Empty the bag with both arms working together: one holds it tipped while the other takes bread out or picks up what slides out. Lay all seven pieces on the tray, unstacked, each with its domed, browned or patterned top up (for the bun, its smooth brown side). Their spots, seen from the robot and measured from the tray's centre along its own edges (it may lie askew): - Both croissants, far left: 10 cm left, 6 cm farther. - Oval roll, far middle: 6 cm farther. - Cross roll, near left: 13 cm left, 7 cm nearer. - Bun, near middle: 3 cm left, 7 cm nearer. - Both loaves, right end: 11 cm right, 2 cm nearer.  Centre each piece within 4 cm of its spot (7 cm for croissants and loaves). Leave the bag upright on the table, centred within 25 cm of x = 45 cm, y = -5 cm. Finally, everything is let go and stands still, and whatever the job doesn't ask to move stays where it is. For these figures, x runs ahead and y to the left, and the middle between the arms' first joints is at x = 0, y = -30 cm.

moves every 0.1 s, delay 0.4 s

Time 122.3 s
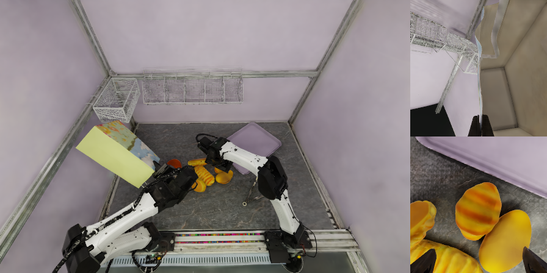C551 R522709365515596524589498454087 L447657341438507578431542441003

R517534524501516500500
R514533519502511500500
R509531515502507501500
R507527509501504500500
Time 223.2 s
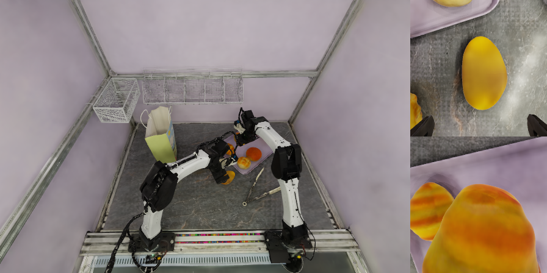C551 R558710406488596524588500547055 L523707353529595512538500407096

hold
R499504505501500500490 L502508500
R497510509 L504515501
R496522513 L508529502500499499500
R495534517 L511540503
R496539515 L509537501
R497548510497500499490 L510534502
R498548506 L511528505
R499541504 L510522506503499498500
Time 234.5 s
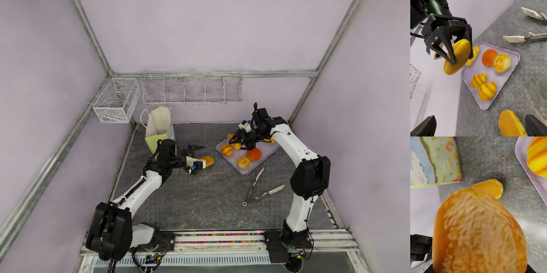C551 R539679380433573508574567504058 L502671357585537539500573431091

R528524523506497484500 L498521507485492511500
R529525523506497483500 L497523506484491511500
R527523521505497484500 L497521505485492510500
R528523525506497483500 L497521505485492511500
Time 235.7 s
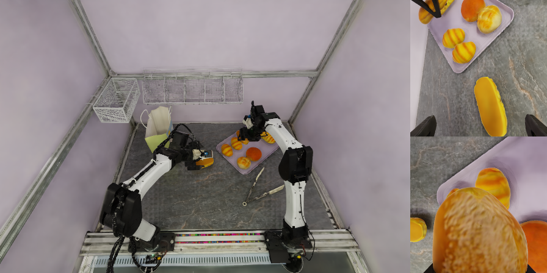C551 R559700404472593524595524521058 L500685366557573538504544410091

R523516524507499488500 L496523502484491512500
R520512520506499490500 L495526501482490513500
R515506514504499493500 L495529503480488515500
R512503509503499496500 L494531503479487516500
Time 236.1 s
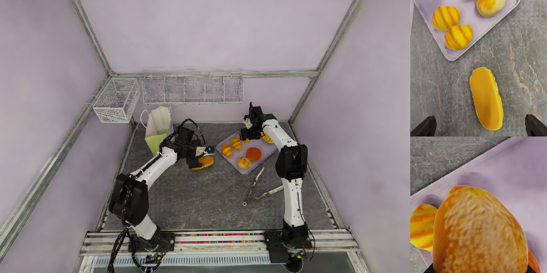C551 R565707412484594530597509524058 L499689370546581535508535407091

R509501505 L492531500478487516500
R508501503 L491529497479488515500
R508502501 L491525493482490513500
R507502501 L492522490484492512500
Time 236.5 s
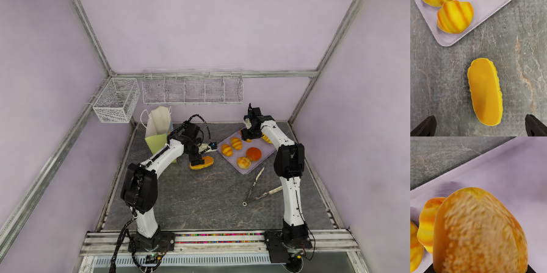C551 R568710416490593535597501526058 L498696375531592526517522404091

R506502500 L494519489485494510500
R504502500 L495517490486495509500
R501502499 L496517490487495509500
R499502499 L496516489488496508500
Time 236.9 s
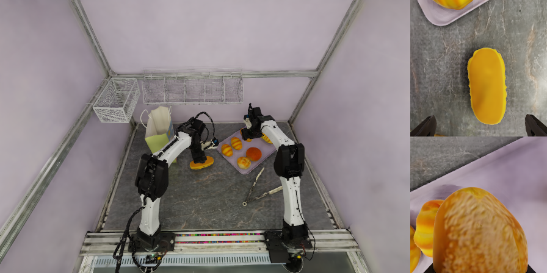C551 R569710417491593535597500526058 L497702378519597517525512404091

R499502499 L496516489488496508500
R499502499 L496516489488497507500
R499502499 L497514489490498506500
R499502499 L497512487491499505500
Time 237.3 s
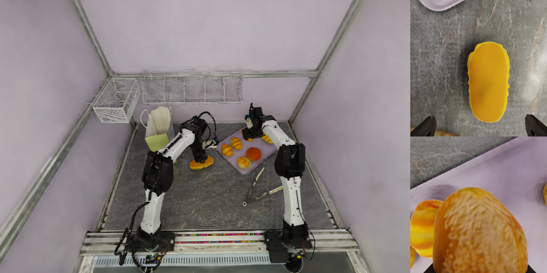C551 R570710417491593535597500526058 L496704380513598512530507405091

L497510486492500504500
L498508487493501503500
L499509488494501503500
L499509489494501503500
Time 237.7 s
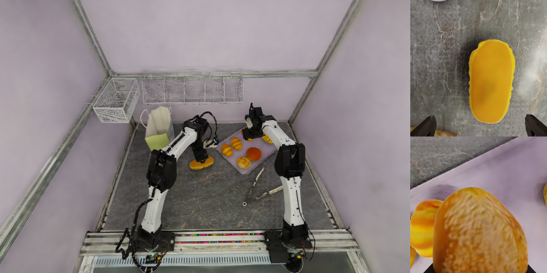C551 R570710417491593535597500526058 L495706380509599508533504406091

L500508490494501502500
L500506493496501502500
L500502496
hold
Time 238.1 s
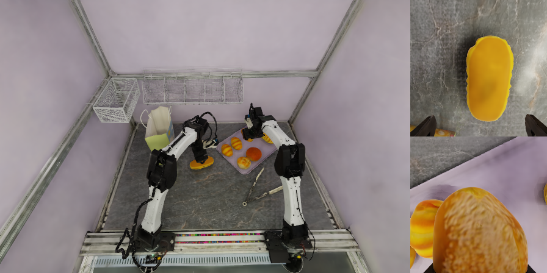C551 R570710417491593535597500526058 L495706379508600506533503406091

hold
hold
hold
R500506505499500500490 L504505502500501501500
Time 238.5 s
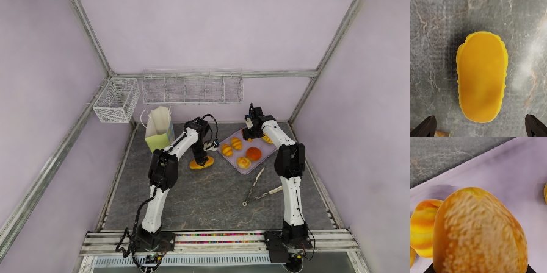C551 R570710417491593535597500526058 L495708377506600502532500405091

R499511511 L508511504499501503500
R498521518 L514525506499502505500
R497525521 L516538505497502507500
R498517516 L511534502497502507500
R499516512 L506530503498501505500
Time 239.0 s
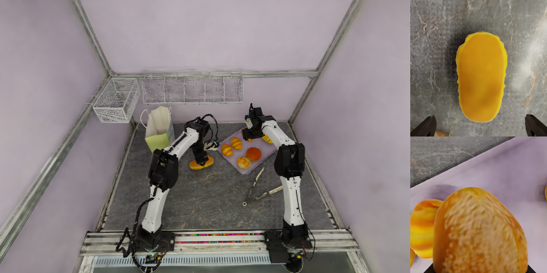C551 R570712418491594534597500526058 L496708378506600502532500405091

R500516509503500500490 L502525504
R500513509504500500490 L501519505
R500515506 L501518505
R500510504502500500506 L500515502501499501475
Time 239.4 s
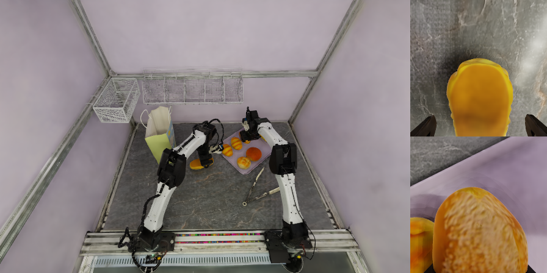C551 R569723422492595531597500526058 L501719378500600498528498404091

R500504503 L498513500500499501475
R500503501501500500523 L498512498499499501460
R501503498499500500523 L498511498499500501462
R501501495498500500514 L497510497499500501474
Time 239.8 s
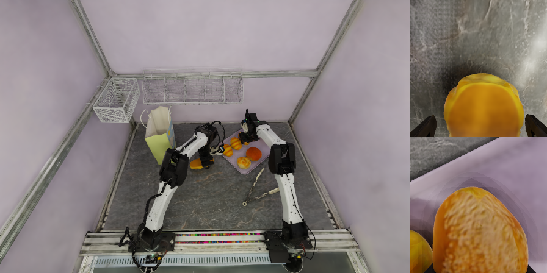C551 R569727424492594534597499526058 L502722380500600500529500404080

R501499494 L497510497499500501475
R502486488497500501500 L497507497499500501475
R503472483497500503500 L497505498499500501475
R501455472496500509511 L497494496497499500490
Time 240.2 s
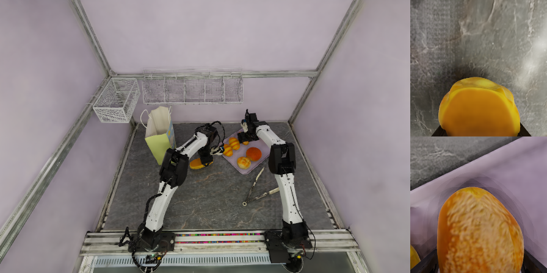C551 R569727425491593536597499526080 L502723380500600500529501404055

R499438464496499516511 L496483496496498498490
R491426460498499522511 L497466496495496494490
R490434474502500519506 L499469496495496494490
R482440470501500521500 L499459495494494491490
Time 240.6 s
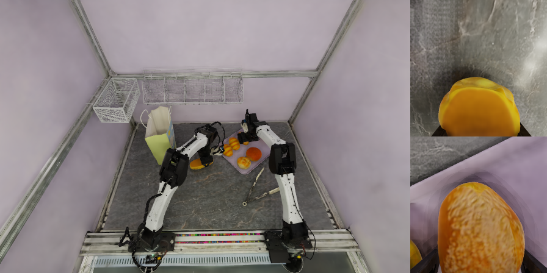C551 R569727421490594533597501526085 L502723380500600501529501404055

R477452468499499522500 L499462492492493489490
R476457461497499524500 L501462490491492487490
R478453467499500523500 L502467488491492486490
R478448469501500523500 L505470486490491485490
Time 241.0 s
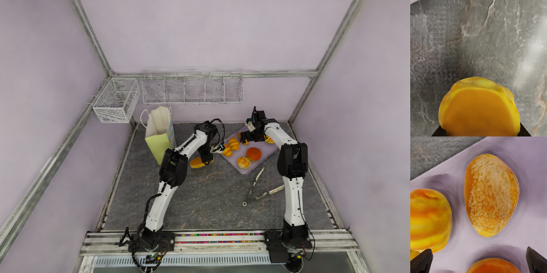C551 R567711410474592530595519526096 L503715380505600497532496405055

R478446470502500524500 L507468486491491483490
R479450471502500523500 L509465488493491483490
R478451469501500523500 L509461489494491482490
R478452469501500524500 L509459488493490481490
